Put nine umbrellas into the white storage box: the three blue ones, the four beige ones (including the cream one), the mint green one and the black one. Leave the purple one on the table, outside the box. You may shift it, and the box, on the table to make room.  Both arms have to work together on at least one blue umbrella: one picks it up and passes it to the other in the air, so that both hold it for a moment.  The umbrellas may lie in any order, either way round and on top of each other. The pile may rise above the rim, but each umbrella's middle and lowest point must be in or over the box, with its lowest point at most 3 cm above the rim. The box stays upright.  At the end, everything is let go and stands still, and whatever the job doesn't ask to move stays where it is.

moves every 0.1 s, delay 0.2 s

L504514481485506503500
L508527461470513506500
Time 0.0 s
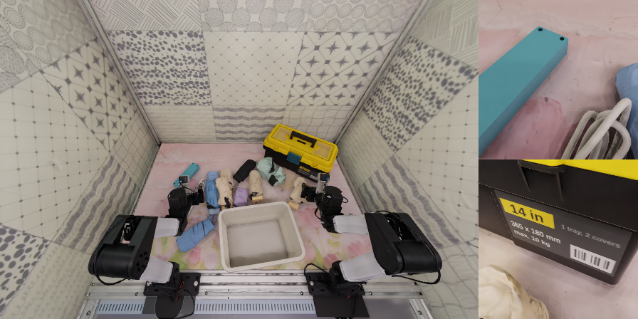C551 R596685364505540591600503494093 L443686352494546588600499508093

L508496456469519508500
L507462459474523508500
L506445455477526509500
L507451444474529510500
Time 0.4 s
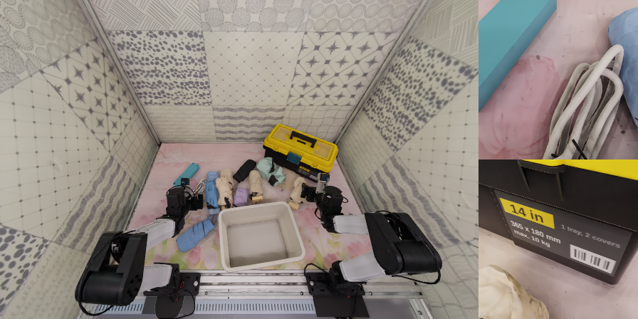C551 R596685364505540591600503494093 L443685345499562578600504498093

L508475426467531512495
L508487415463532513495
L507493407463533514493
L506492405464533514500
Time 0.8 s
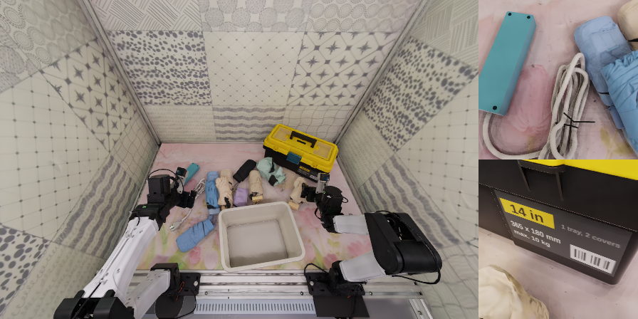C551 R596685364505540591600503494093 L443663336508574567596513474089

L506491412468532513495
L506488420472530512500
L506498436478526511500
L508508448483523510500
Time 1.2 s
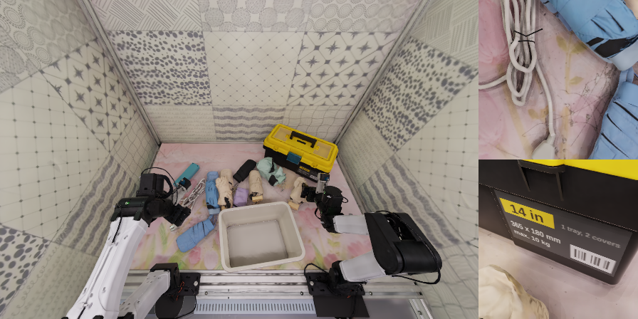C551 R596685364505540591600503494093 L444657316512591539582514444082

L506525460486517507500
L504537467488512505500
L501537474490507503500
L501528483494504502500
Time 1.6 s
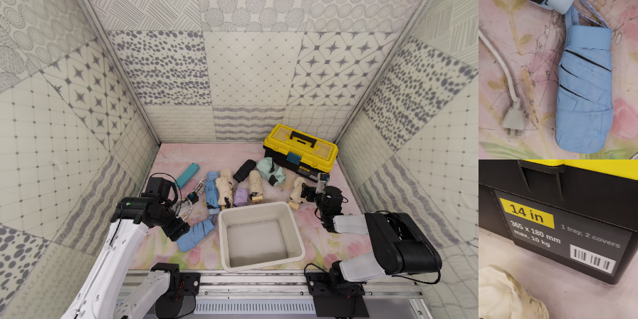C551 R596685364505540591600503494093 L447661304511597521566509426082

L500512494
L501504498
hold
L501499497
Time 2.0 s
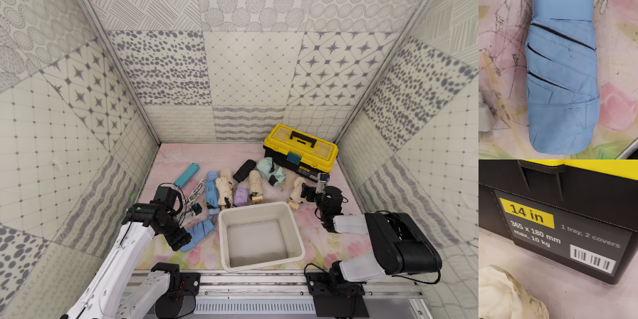C551 R596685364505540591600503494093 L447670299509599513564504423082

L500499496
L500499495
L500500495
L500500496
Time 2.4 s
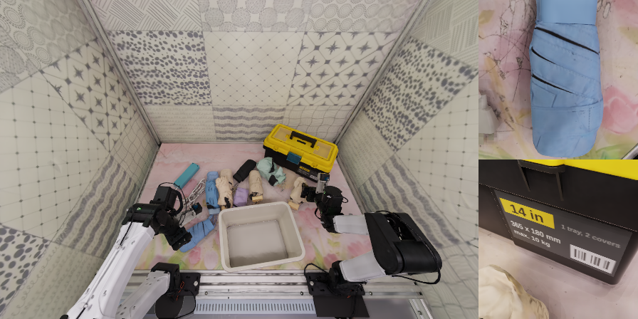C551 R596685364505540591600503494093 L447669300509598515563506423082

L500501497
L500501497
L500501497
L500500498
hold
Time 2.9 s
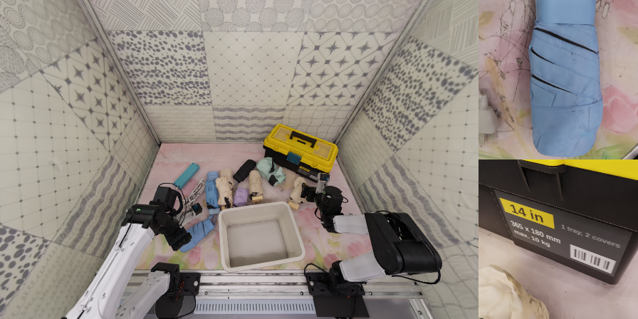C551 R596685364505540591600503494093 L448669300509598515563506422082

hold
hold
hold
L503510512505500500500
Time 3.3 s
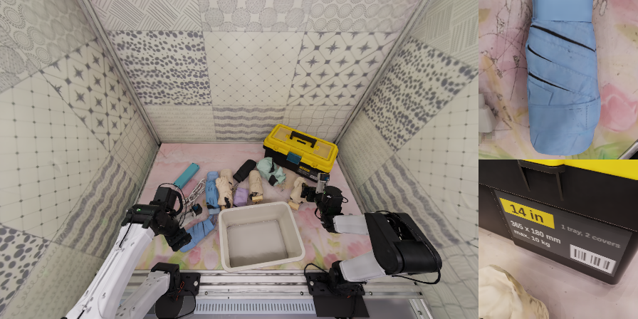C551 R596685364505540591600503494093 L448670299509599514563505422082

L505521524510501499500
L506543520509501499500
L506556517507500499500
L505556509503500499500
L505549508502500500500
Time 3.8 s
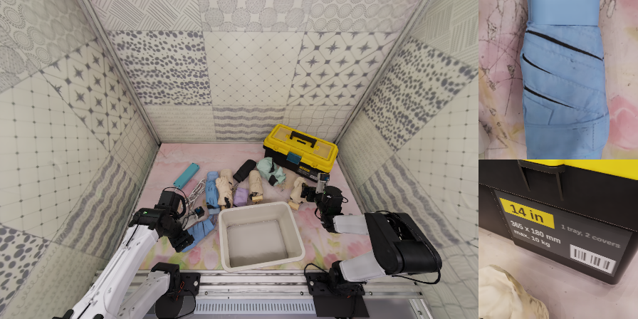C551 R596685364505540591600503494093 L449682299509599514561506421082

L504533510503499500500
L503522510503499499500
L502510510504498499460
L501505508503498499460
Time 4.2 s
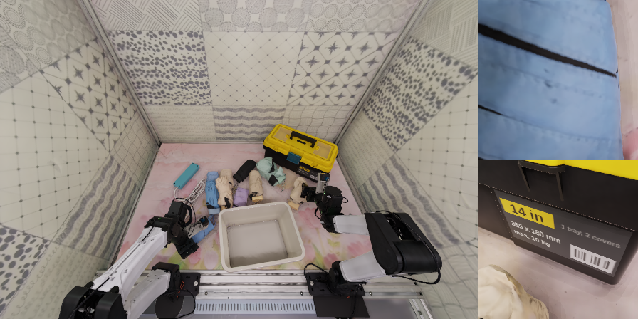C551 R596685364505540591600503494093 L449695297509599510559503420082

L501503503501498499460
L500501500499498499460
L501500495497499499460
L502499491496500498460
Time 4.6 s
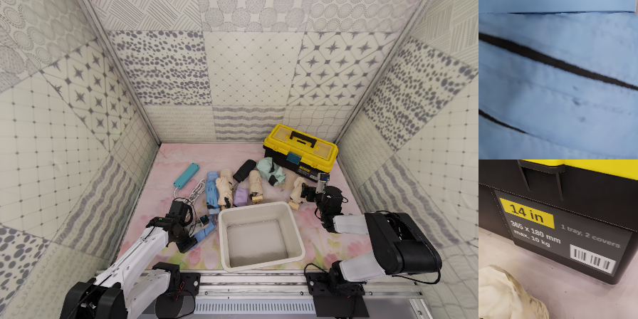C551 R596685364505540591600503494093 L450696300509599513560505420051

L503490486495501495490
L504481480494501492490
R496507497497498501500 L505456485500499486490
R493513494493496502500 L505433497507496481490
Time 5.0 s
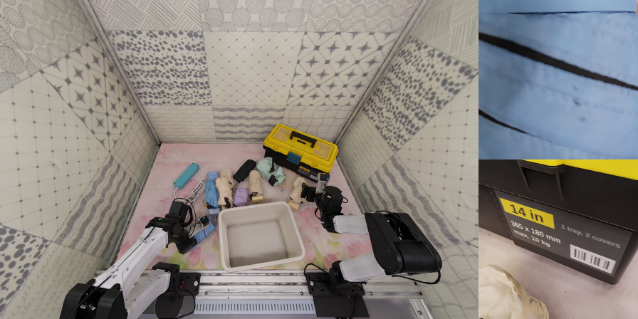C551 R596685364505540591600503494093 L449695296510599509559502419051

R484512485489489505500 L503413512516492478490
R477509477486484509500 L502407516519490477490
R472481470489477513500 L497410530524486478490
R473452468495475517500 L493412545529482480490
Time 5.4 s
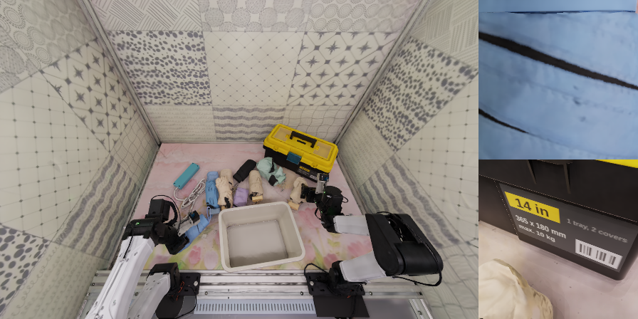C551 R593686362498545589600507499093 L445673298522594525569504428051

R476420476506475518500 L510430561531485477490
R475404483512476518500 L527445571533490475490
R457424483511473519500 L548455572533496469490
R440445480508470520500 L558455570532498464490
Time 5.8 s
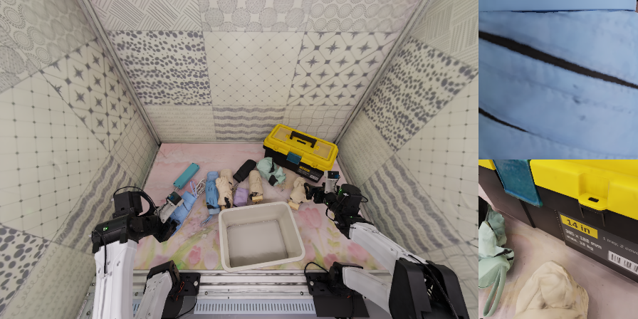C551 R589665356478538590597519516093 L443655307527583548581508442051

R426464475504467521500 L566447560531501459490
R420465472504465522500 L572435552531505455490
R421459466506465522500 L576427536528511452490
R425455463508466521500 L578421522526516449490
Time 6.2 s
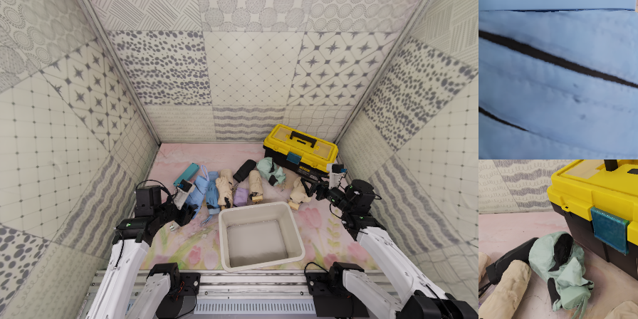C551 R568646349444521580581535547093 L463655323552559562580491441051

R429456456507465520500 L576420502521522449490
R433459451505465519500 L575419486518527449490
R438463446503464518500 L572422468514532451490
R441466444502464516500 L568426455511536452490
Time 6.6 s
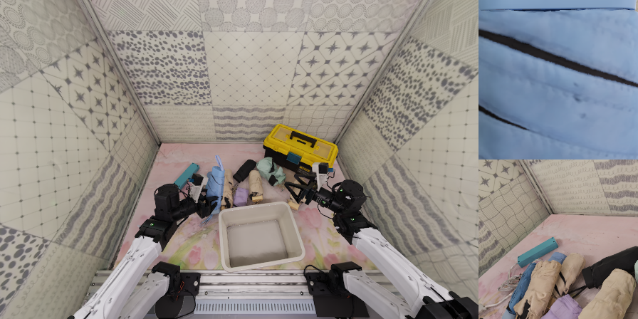C551 R544633336417503556551545573093 L485649326577529556563466430051

R450473447500467513495 L558437449507536458490
R457478451499470510495 L550447446505535463490
R471482463500478507495 L536455454505528470490
R480485473501484505500 L523459464506521477490
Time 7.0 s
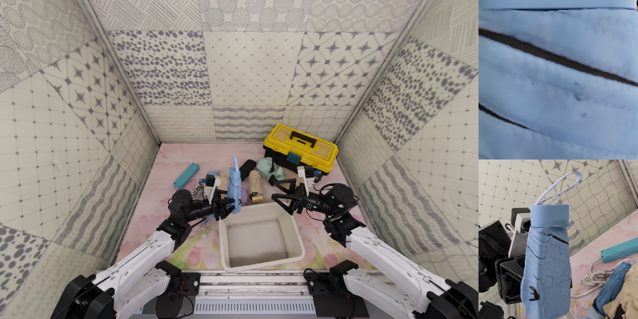C551 R526625318403491524516551585089 L504645318595504532529447421051

R490487485502491503500 L507459478510512482490
R494489492502495503500 L499459488512505485490
R497490496502498502500 L496466492512502488490
R498491497502498502500 L497473494511501491490
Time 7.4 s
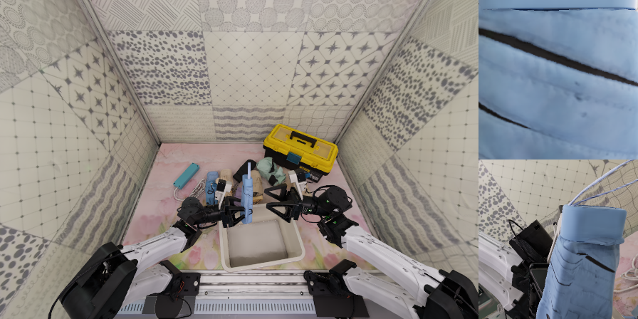C551 R522624312401488512504552585087 L512642311598492516508441420051

R498491497502498502500 L497477495510501492490
R498491497502498502500 L497479496509501493490
R498492498 L498481496509500494490
R499495499 L498483497508500495490
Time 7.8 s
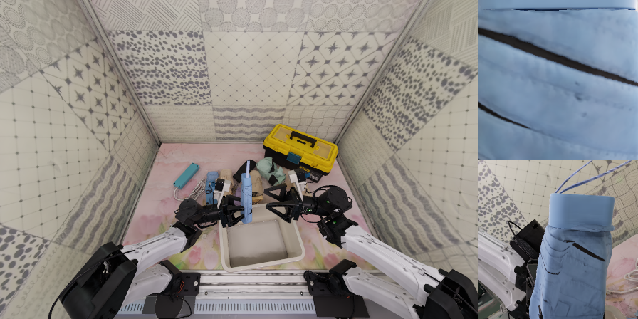C551 R521623311401487511503552585087 L512639311598489515506442418051

L498486498506500496490
L498489499505500497490
L499492500504500498490
L499495501
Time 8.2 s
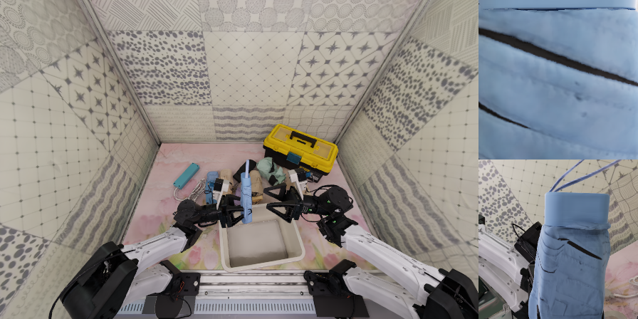C551 R521621310401486509501551586087 L511637310598485513503446416051

L500496502
L500498502
L500498502
hold
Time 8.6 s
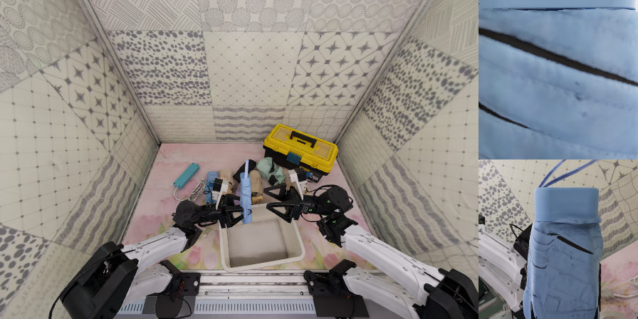C551 R521621310401486509501551586087 L511636309598484512502448415051

hold
hold
hold
hold
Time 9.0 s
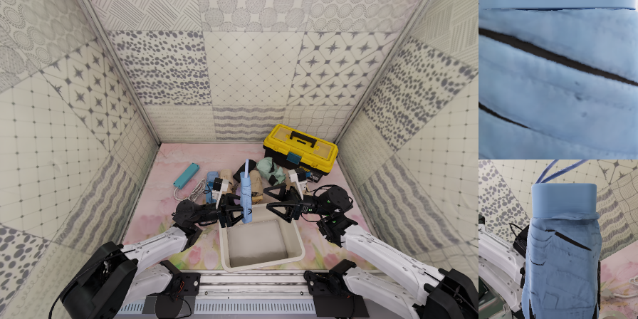C551 R521621310401486509501551586087 L511635310598483512502449414051

R493499506501503500500
R485497511501506500500
R471495512501505500500
R462494512501504500500
R461496511500503499500
R464498510500503499500
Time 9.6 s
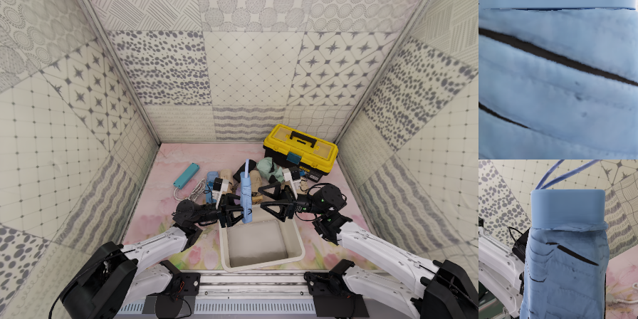C551 R513620311401486507499550586087 L511635310598483512502448414051

R475498509501504499500
R483499508501504499500
R492500507500504499460
R497501506500504499460
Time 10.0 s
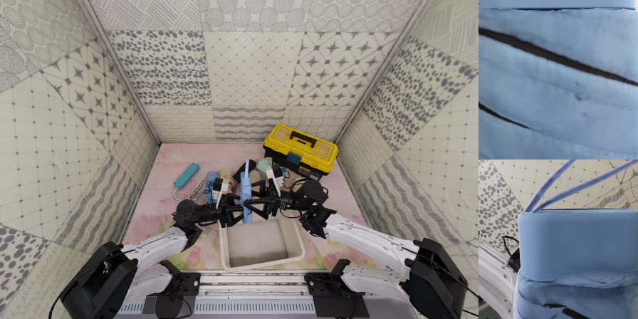C551 R502619312401486506498551586087 L512635310598484512502448415051

R500502505500503499460
R502501501501501500460
R503501501501501500460
R505501501501501500460
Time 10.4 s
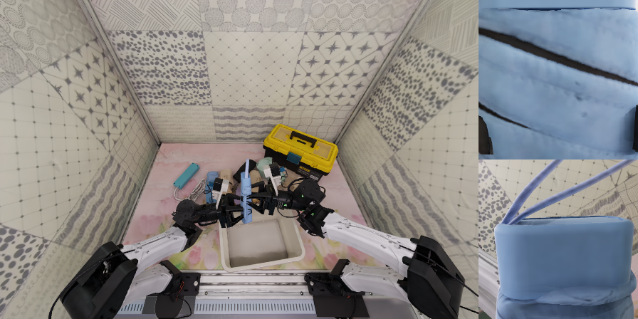C551 R502619313401487508500551586050 L512635309598483512502449414051

R505501501501501500460
R504501501
R504501500
R504501500
R504501500
R504501501
R503501501 L500501501499499500534
R503501500 L500501501499499500534
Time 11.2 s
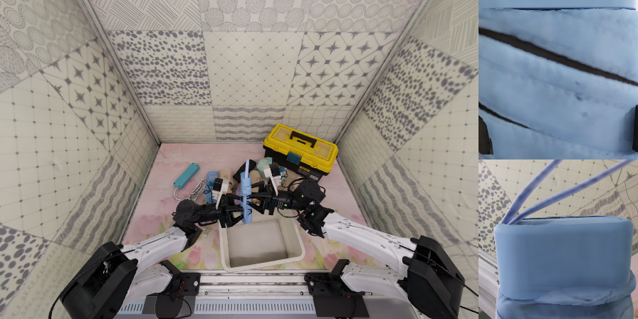C551 R502619313401487508500551586050 L512635309598483512502449414051

R503500500 L499499497499501499528
R502495499 L499499491500505500500
R501499500501501498490 L489504491498505501500
R500508501500501495490 L480511492496505502500
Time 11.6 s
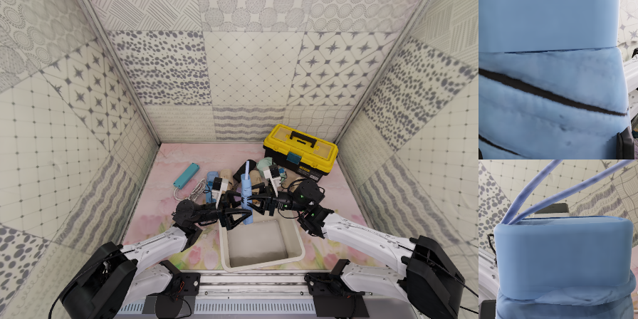C551 R502622313401489509502553585050 L511634310597482513502448414083

R502525499497502486490 L465528509486494505500
R505538497496503478490 L457547524475485508500
R513538487499503470490 L462551532468478511500
R518533480502502465490 L472549535464474512500
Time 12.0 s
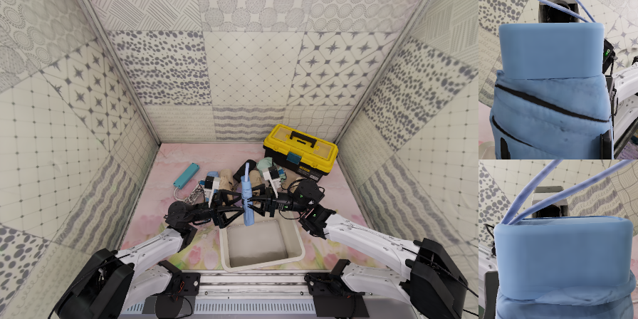C551 R503628312400499510508553584050 L501636314596483523510443418083

R521526475506498461490 L478547534463472515500
R522524471508493459490 L478548536464469519500
R523530470507488456490 L475546536466468524500
R526535470506485454490 L473548532467468528500
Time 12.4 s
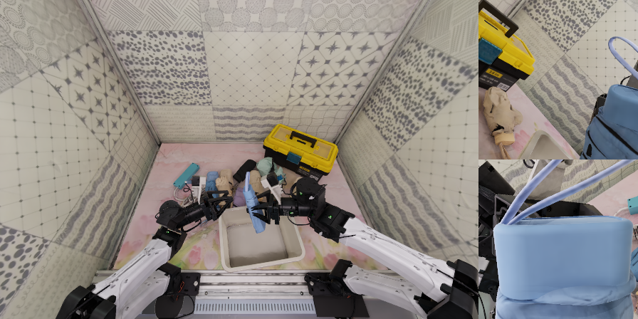C551 R508633308404525513523545586050 L492641321587497549532428439083

R526536471505481454490 L470550526468470533500
R526536471505479454490 L467550520469472537500
R526534472504475455490 L464548516471474540500
R527530471503473457490 L463547511472476543500
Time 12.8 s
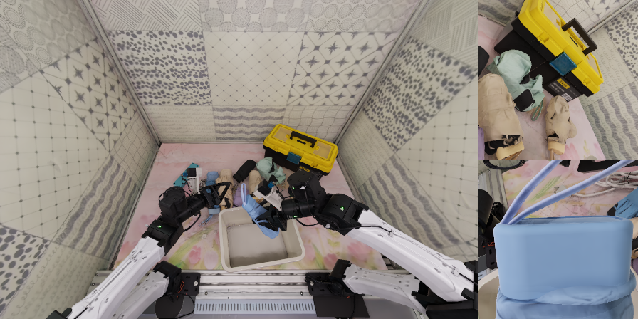C551 R513641300423563504524524594050 L484642331561531572565427476083

R525527474501471459490 L461544507474479545500
R523525475500471461490 L459539503476482547500
R519522477498473466490 L461529505480485546494
R516519479498476471490 L465521507483488544494
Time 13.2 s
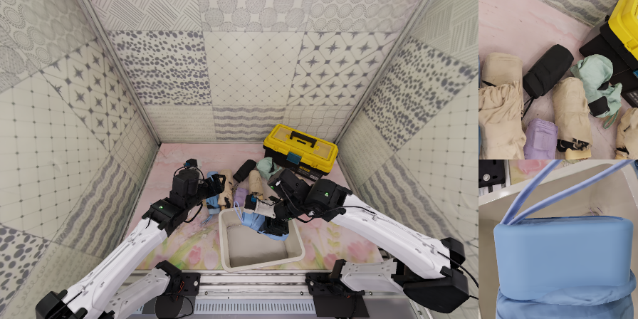C551 R518648294448585493508514599050 L478645337531559574586450504083

R514514483497482478490 L475523510487491537490
R511510486497487483490 L483528511489494531493
R510507489497492487490 L486548500489497523495
R509505490496495490490 L488561492489499518500
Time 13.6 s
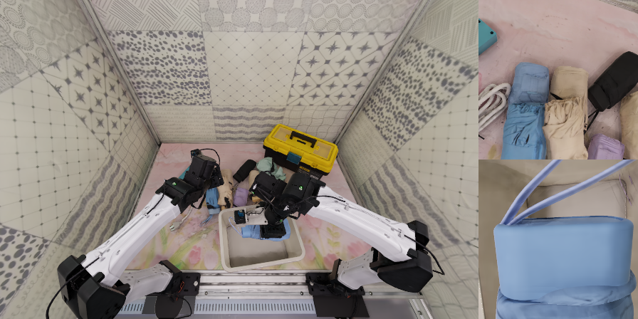C551 R520653290472595485489513599050 L471645343495572569597486521071

R509505490496497492490 L488559487489500513500
R508504491496498493490 L492552487490501510500
R507504491496498493490 L496534492493502506500
R507504491496498493490 L498523493495502505500
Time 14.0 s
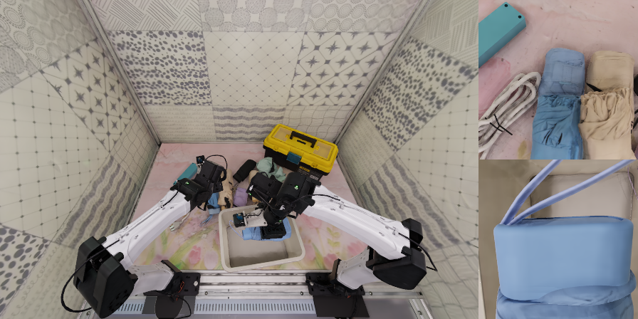C551 R521653289475596484486513598050 L469657342484576563597500524070

R506504492496498494490 L498518494495502504500
R505503494497499496490 L498518493495502505500
R504501497498500497490 L497519492494502505500
R501500498 L497519491494502505500
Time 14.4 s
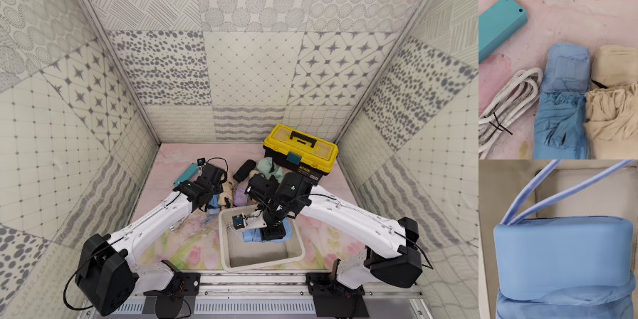C551 R522654287480596482485516598050 L469659342484576563597500525070

L498517492494502504500
L499511494496502503500
L499506496497501502500
L499504497
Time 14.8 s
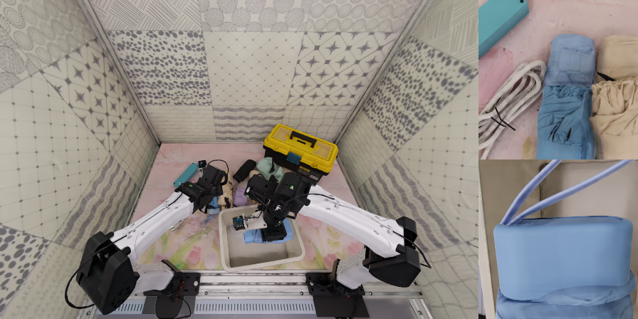C551 R523654287481596481485517597050 L468663341482577561597504523070

L499502498
L499501498
L500500499
hold
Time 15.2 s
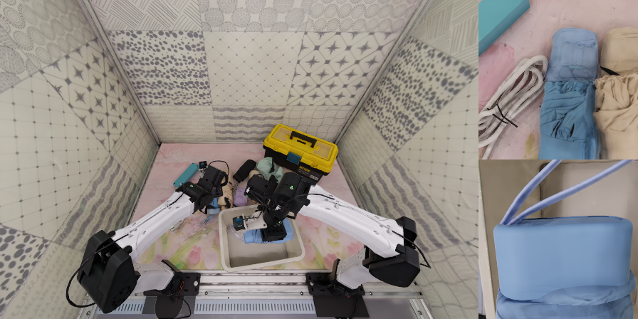C551 R523654287481596481485517597050 L468664340481578560597506523070

hold
hold
R491508505503500505490 L507506509505500496500
R482516510505500509490 L513513517510500493500
R484539508505500508490 L512538514508500495500
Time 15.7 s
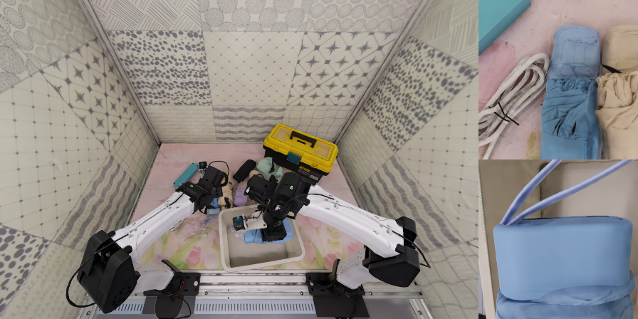C551 R523654287481596481485517597050 L468664340481578560597506523070

R488553504504500507490 L509556509505500497500
R493562501504500506490 L505558504502500498500
R492562501504500507490 L503551503501500499500
R492560501504500507490 L504531506503500497500
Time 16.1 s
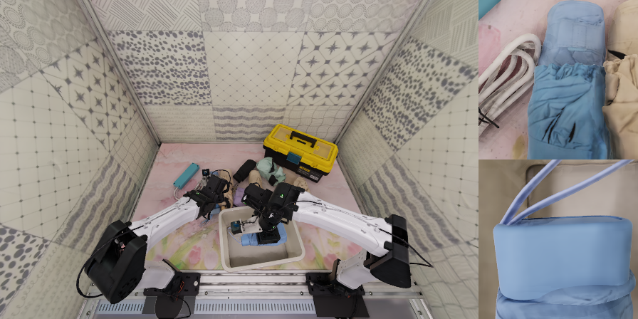C551 R522673287482596480485517597050 L468683339480579558597508522070

R493559501504500507490 L504522505502500498500
R496553500503500505490 L504509505503500497460
R499550498501500502490 L504501506503500497460
R499536499500500501490 L502497504502500498460
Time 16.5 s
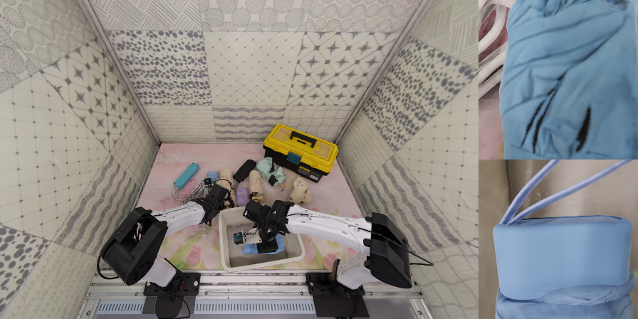C551 R523693285481596481485517597050 L468692339480579557597509522054

R500525499500500501490 L502495504502500498460
R500513499500500501519 L500495501501500499460
R502508498500500500519 L498495499499500500490
R506506496499500498517 L497489493496501502490
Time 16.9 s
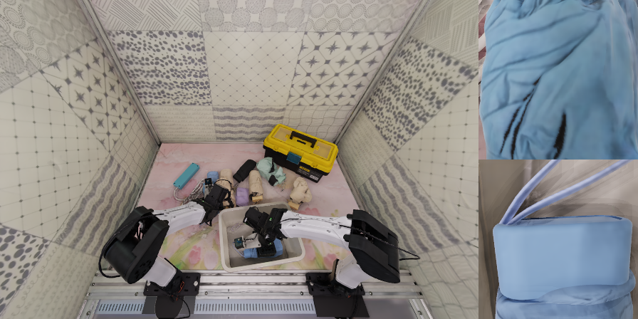C551 R523701284482596480485517597050 L468693339480579558597508522053

R512505495498500496500 L495484487493502504490
R519494491496500492500 L502462486493508504490
R524484489495500490500 L511441489495514503490
R521458492496500491500 L522420493498522501490
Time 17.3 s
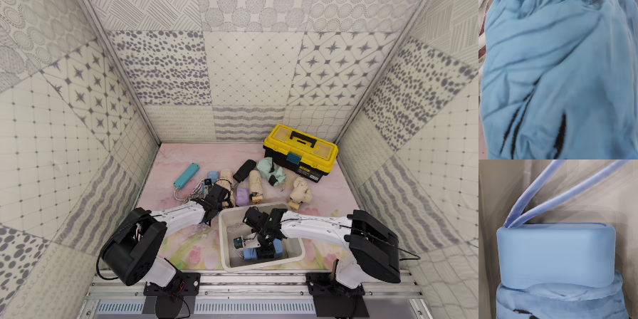C551 R523701284481596480485517597067 L467692336478582553597513520053

R515434496498500495500 L526411493500528501490
R509418501500501498500 L526414491500529501490
R508415503501503498500 L524421490500529501490
R512427509502509497500 L519439493501523501490
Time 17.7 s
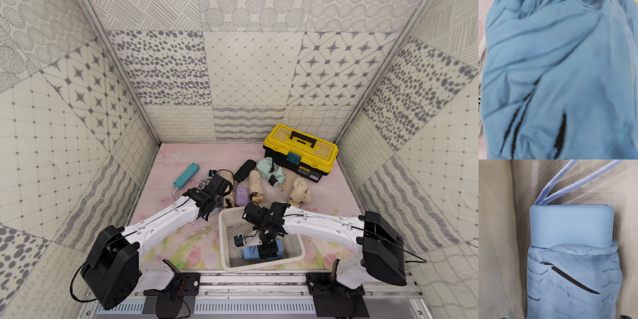C551 R524687284484596478485519597067 L473669335488583555599515500053

R515439515503515497500 L515452496502517499490
R524459523505526495500 L508470497502510499490
R530472531507534496500 L505478499503506498490
R539487536508542495506 L505481501504503497490
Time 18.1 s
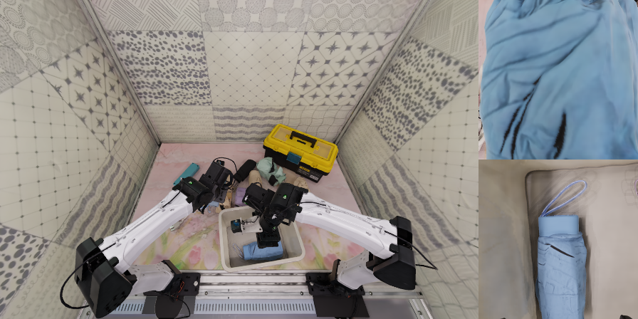C551 R520661290477596486495514599067 L478653334498584555596517477053

R542494540509546495506 L506481503505502495490
R543499542510548495505 L506480505506501494490
R542503543511549495500 L506480506506501494490
R540503544512550496500 L505480506506500494490
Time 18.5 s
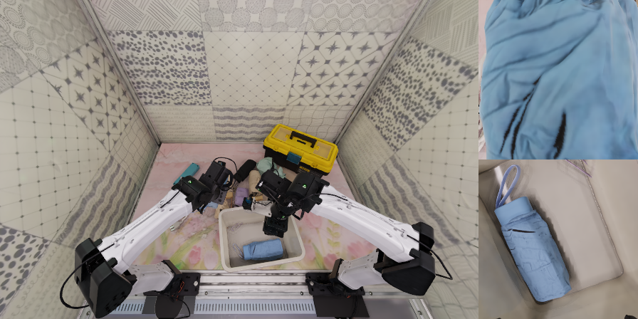C551 R529657300477597499531508595073 L478654333498585553595519475053

R540503544512551497500 L505483506506500495490
R541501545513551497506 L503489505504500497490
R541501545513551497506 L502497503
R542501544514551497506 L501500502
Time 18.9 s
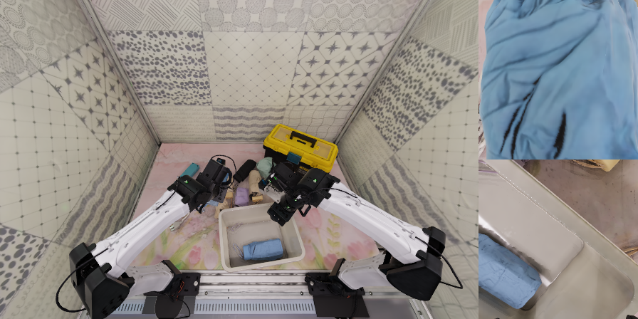C551 R541658316487597518576498565077 L479649334502582557596515475053

R542502543514551496500 L501501502
R542503543513551496500
R542504544512551495500
R538501548514549497505
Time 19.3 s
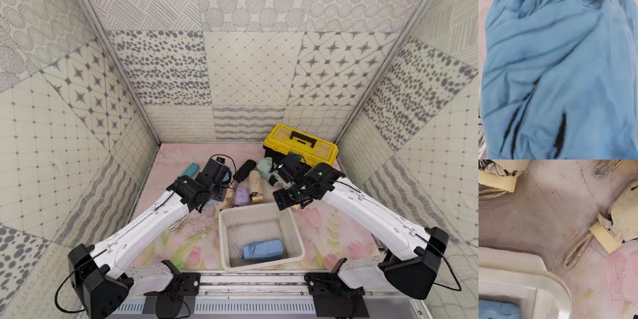C551 R553658329501595531597491522082 L479648334502581558596515475053

R535498551516547498505
R532507549515540498505 L500502500
R531516547514534498500 L500502500
R531531534509525496500
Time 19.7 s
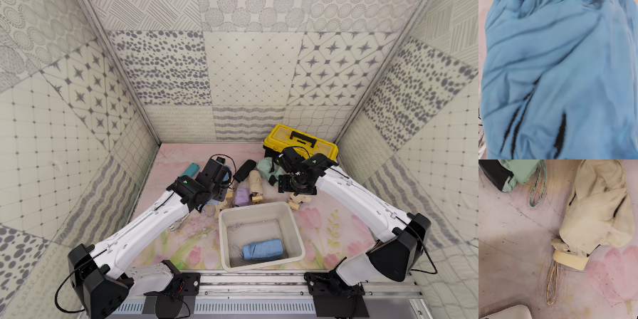C551 R563659343518592535597491476088 L479648335502581558596515475053

R530539523506517495500
R526538510502511494500
R522532505501507494500
R515518506502504495500
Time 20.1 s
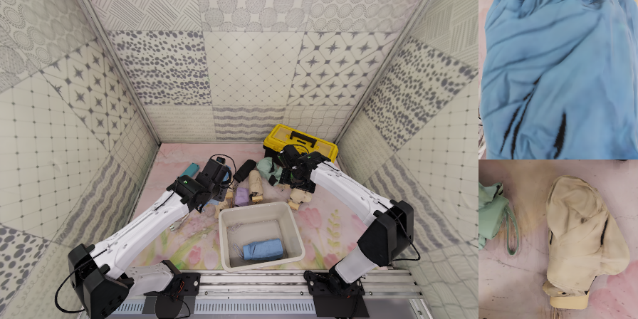C551 R571670350526591533590490457089 L479648335502581558596515475053

R513509505503503495500
R512505505503503495500
R513505503502503495500
R513505502501502495500
